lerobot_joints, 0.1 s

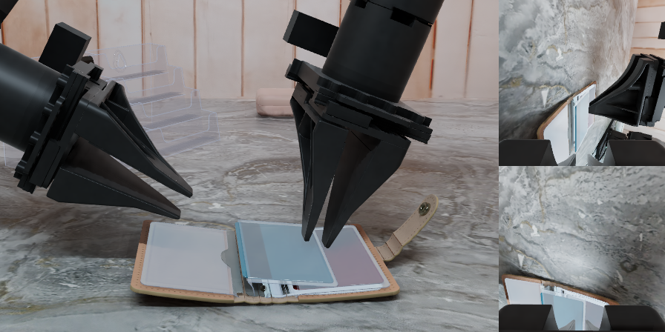R joints 29 101 60 -40 -19 25, 218 -100 22, -3 36 -93, 9 -93 -36, 12. L joints -33 100 36 23 45 -59, 200 -2 48, 5 -88 -48, 5 -47 88, 14. Camera -190 -52 187, 96 0 -29, 0 -100 0
{"right_j1.pos": 29.4, "right_j2.pos": 101.2, "right_j3.pos": 59.8, "right_j4.pos": -39.7, "right_j5.pos": -18.9, "right_j6.pos": 25.1, "right_grip.pos": 16, "left_j1.pos": -33.3, "left_j2.pos": 100.5, "left_j3.pos": 35.6, "left_j4.pos": 23.0, "left_j5.pos": 44.7, "left_j6.pos": -59.4, "left_grip.pos": 18}

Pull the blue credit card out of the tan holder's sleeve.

{"right_j1.pos": 26.9, "right_j2.pos": 99.8, "right_j3.pos": 56.5, "right_j4.pos": -38.6, "right_j5.pos": -22.2, "right_j6.pos": 23.0, "right_grip.pos": 18, "left_j1.pos": -34.7, "left_j2.pos": 102.0, "left_j3.pos": 34.8, "left_j4.pos": 27.8, "left_j5.pos": 41.8, "left_j6.pos": -61.8, "left_grip.pos": 19}
